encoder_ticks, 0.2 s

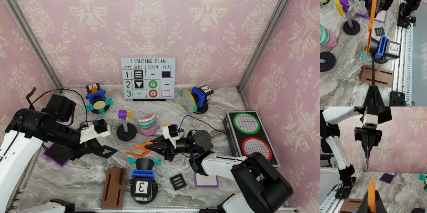R joints 32 84 27 75 -60 15, 200 -6 257, -6 99 12, 100 6 0, 8. L joints -14 69 83 -88 37 57, 171 154 282, 4 -63 -77, -98 -20 10, 3. Camera -127 -39 879, 63 -1 -77, -1 -100 1
2413,3005,2360,2896,1363,2219,8,1885,2836,2989,1043,2463,2698,3

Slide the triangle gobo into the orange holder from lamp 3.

2413,3005,2360,2896,1362,2219,0,1876,2869,2987,1108,2533,2771,0
